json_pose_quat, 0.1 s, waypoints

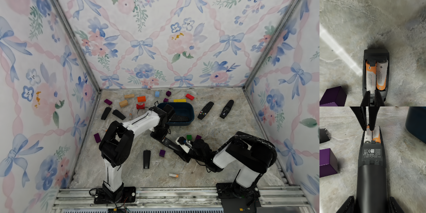R 226 -30 17, 50 71 -50, 82 -58 0, 39. L 286 65 57, 3 -4 -100, 82 -58 5, 7. Camera -118 68 882, 61 0 -80, -3 -100 -2
{"right": {"position": [0.226, -0.030, 0.017], "rotation": [0.229, -0.769, -0.399, -0.443], "gripper": 0.039}, "left": {"position": [0.286, 0.065, 0.057], "rotation": [0.026, 0.888, 0.459, 0.006], "gripper": 0.007}}

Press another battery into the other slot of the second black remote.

{"right": {"rotation": [0.232, -0.770, -0.399, -0.441], "gripper": 0.000}, "left": {"position": [0.285, 0.070, 0.048], "rotation": [0.026, 0.888, 0.459, 0.011], "gripper": 0.006}}
